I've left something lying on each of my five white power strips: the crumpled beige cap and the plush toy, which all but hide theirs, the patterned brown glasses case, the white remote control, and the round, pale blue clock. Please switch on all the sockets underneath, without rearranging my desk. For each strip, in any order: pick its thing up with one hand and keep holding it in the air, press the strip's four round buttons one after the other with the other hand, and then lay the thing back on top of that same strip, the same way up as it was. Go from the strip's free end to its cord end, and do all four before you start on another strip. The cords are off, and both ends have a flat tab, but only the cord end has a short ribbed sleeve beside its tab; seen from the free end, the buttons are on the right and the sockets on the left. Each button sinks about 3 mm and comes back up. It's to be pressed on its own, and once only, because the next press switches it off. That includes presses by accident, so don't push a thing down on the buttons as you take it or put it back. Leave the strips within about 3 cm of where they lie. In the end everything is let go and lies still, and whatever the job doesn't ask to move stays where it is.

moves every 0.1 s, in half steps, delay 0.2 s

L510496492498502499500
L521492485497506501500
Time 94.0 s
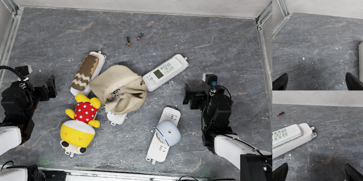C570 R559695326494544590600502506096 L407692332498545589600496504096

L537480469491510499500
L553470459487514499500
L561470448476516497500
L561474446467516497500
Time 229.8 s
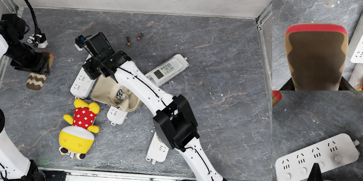C570 R453692344446578533567516573000 L409688337510600498597490477062

R502508497
R504514498
R503512499
R501510498
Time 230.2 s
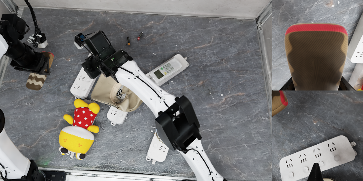C570 R453689344445577534566515573000 L409688337510600498597490477062

R501510498
R501508498
R500508500
R500506500
R500504500
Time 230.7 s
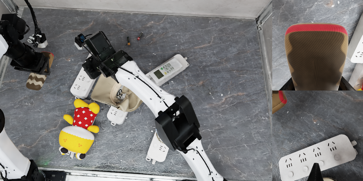C570 R453690344445577533567516573000 L409688337510600498597490477062

R500520500497500498500
R500534500494500494500
R501548498492500493500
R503560499491500492500
R502572497489500491500
R505578496487500490500
R505574496489500491500
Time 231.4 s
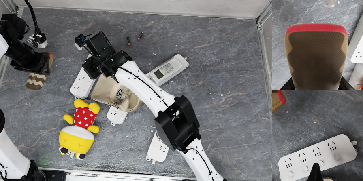C570 R453691344446577533567516573000 L409688337510600498597490477062

R503566495489500491500
R503564495491500492500
R504568493492500493500
R504562493492500493500
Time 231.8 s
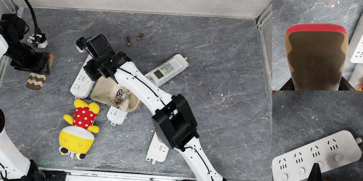C570 R454696344448579531567516572000 L409688337510600498597490477062

R503554495494500494500
R501542498496500495500
R501540498
R501542498496500495500
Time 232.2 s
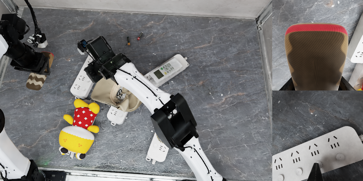C570 R454699343448580530567516572000 L409688337510600498597490477062

R501542498496500495500
R502540497496500495500
R502532497496500495500
R502518497
R502516497
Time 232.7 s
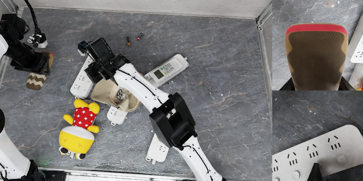C570 R454702344449581529567516572000 L409688337510600498597490477062

R505516496
R505516496
R505512496
R505512496
